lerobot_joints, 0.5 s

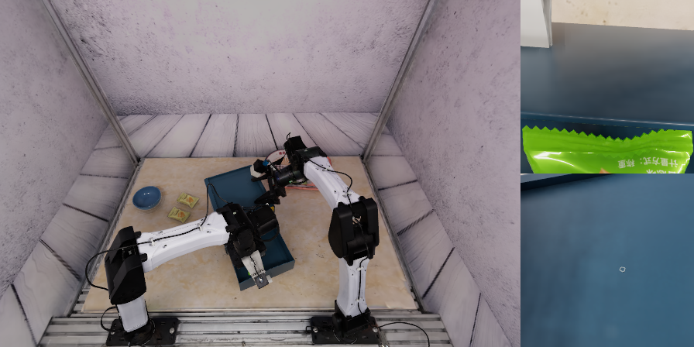R joints 17 115 106 -64 -57 -72, 375 -42 235, -9 85 -52, 99 12 4, 86. L joints -61 106 91 -69 2 94, 177 -21 134, 1 -11 -99, -43 90 -10, 38. Camera -126 -58 892, 66 0 -75, 0 -100 -1
{"right_j1.pos": 17.4, "right_j2.pos": 115.4, "right_j3.pos": 106.3, "right_j4.pos": -63.7, "right_j5.pos": -57.4, "right_j6.pos": -71.6, "right_grip.pos": 100, "left_j1.pos": -61.5, "left_j2.pos": 106.5, "left_j3.pos": 90.5, "left_j4.pos": -68.7, "left_j5.pos": 2.4, "left_j6.pos": 94.1, "left_grip.pos": 44}

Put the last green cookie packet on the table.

{"right_j1.pos": 17.2, "right_j2.pos": 117.6, "right_j3.pos": 105.6, "right_j4.pos": -65.6, "right_j5.pos": -54.0, "right_j6.pos": -70.9, "right_grip.pos": 100, "left_j1.pos": -50.4, "left_j2.pos": 74.4, "left_j3.pos": 70.3, "left_j4.pos": -70.1, "left_j5.pos": -0.8, "left_j6.pos": 94.8, "left_grip.pos": 42}
